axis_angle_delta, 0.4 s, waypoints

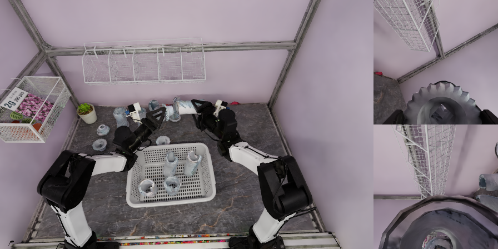R 468 -92 284, 80 60 0, 0 0 -100, 56. L 447 37 278, 69 -68 25, -46 -15 87, 69. Camera -116 -50 876, 64 -1 -77, -3 -100 -1

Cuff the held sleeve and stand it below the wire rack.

right position: 0.0 0.0 0.0; rotation: 0.50 -0.86 -0.09 0.8; gripper: 1.5
left position: 0.6 -0.9 0.6; rotation: 0.81 -0.44 -0.39 1.5; gripper: 2.8
